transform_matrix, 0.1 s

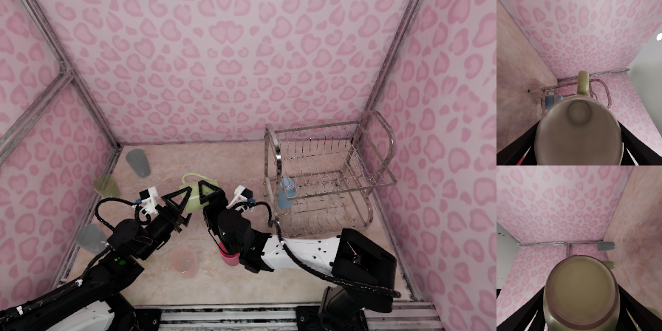R 282 57 265, 85 52 -2, -3 1 -100, 79. L 267 98 266, 79 -60 8, -14 -6 99, 82. Camera -132 -77 875, 64 1 -76, -1 -100 -2
right matrix: 0.518 -0.035 0.855 0.282 -0.855 0.010 0.518 0.057 -0.027 -0.999 -0.024 0.265; gripper: 0.079
left matrix: 0.589 -0.144 0.795 0.267 0.796 -0.065 -0.602 0.098 0.138 0.987 0.076 0.266; gripper: 0.082

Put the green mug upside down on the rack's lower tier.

right matrix: 0.518 -0.026 0.855 0.282 -0.855 0.013 0.519 0.056 -0.025 -1.000 -0.016 0.267; gripper: 0.038
left gripper: 0.041
